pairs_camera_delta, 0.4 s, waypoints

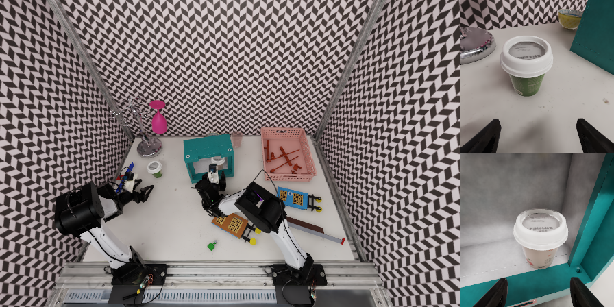R -70 96 957, 6 -60 80, 100 3 -6, 63. L -419 152 962, 48 -41 78, 88 31 -37, 77. Camera 878, -1 -64 -77

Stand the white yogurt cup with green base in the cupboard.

R: position x=+3 y=-3 z=-7 rotation rx=+0.5 ry=-0.2 rz=+1.6 grip=-1 | L: position x=-7 y=-19 z=-9 rotation rx=+5.5 ry=-0.5 rz=+1.3 grip=+1
